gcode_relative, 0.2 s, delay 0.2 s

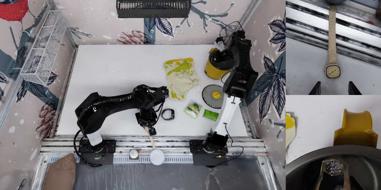R 540 -426 96, 39 14 -91, 28 -96 -3, 42. L 100 30 73, -32 -9 -94, -30 95 1, 37. Camera -154 45 931, 46 1 -89, 1 -100 -1

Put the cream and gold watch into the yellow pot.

T1 G91 G1 X0.1 Y0.3 Z1.3 A-0.2 B-0.2 C0.1 S35.6
T2 G91 G1 X0.0 Y0.0 Z0.0 A0.0 B0.0 C0.0 S35.9
